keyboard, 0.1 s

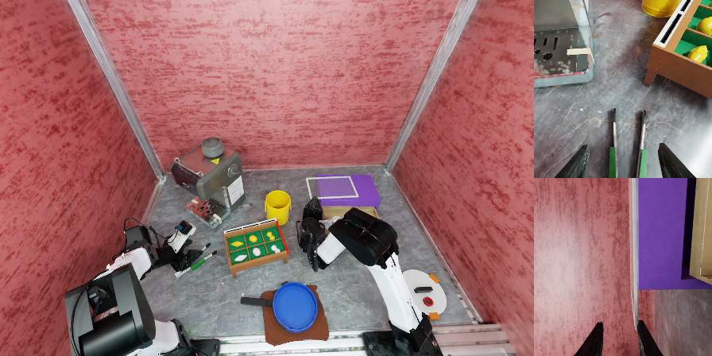R 177 707 561, 29 -1 96, 1 100 1, 25. L -263 725 381, 53 63 57, 73 0 -68, 56. Camera 803, -1 71 70, 100 2 0

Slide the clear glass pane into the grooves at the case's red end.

R> f1
